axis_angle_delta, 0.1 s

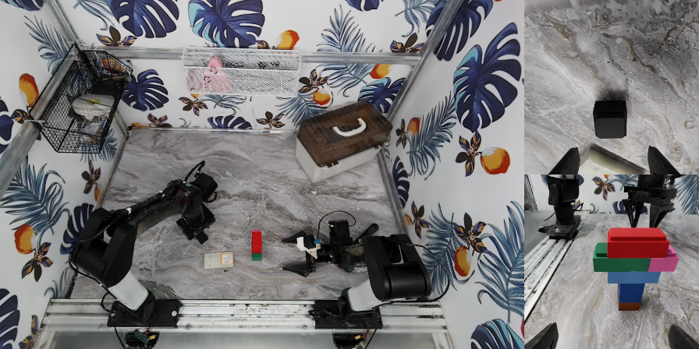R 167 -121 76, 1 98 -18, 100 -1 -1, 85. L 248 165 63, -2 -1 -100, 68 -73 -1, 55. Camera -123 -25 946, 57 -2 -82, 1 -100 2

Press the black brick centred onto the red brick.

right position: 0.0 0.0 0.0; rotation: 0.41 0.87 0.27 0.1; gripper: 8.4
left position: -0.4 0.0 -3.5; rotation: 0.09 0.35 0.93 1.4; gripper: 5.6
